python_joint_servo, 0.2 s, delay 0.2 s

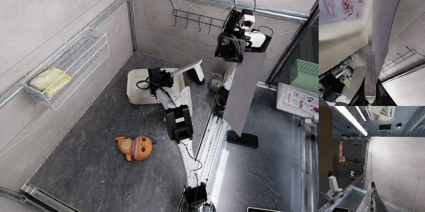R joints 63 68 88 5 -45 11, 36 20 601, -33 90 30, 95 30 12, 1. L joints -48 142 121 -11 46 -109, 335 -258 171, -15 -92 -36, 63 -37 68, 14. Camera 75 510 955, 24 -55 -80, -92 -40 0
right.servo_j([1.103, 1.183, 1.535, 0.084, -0.777, 0.187])
right.gripper.move(0.001)
left.servo_j([-0.836, 2.477, 2.120, -0.197, 0.808, -1.909])
left.gripper.move(0.014)

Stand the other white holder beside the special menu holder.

right.gripper.move(0.000)
left.servo_j([-0.851, 2.431, 2.117, -0.165, 0.820, -1.917])
left.gripper.move(0.000)
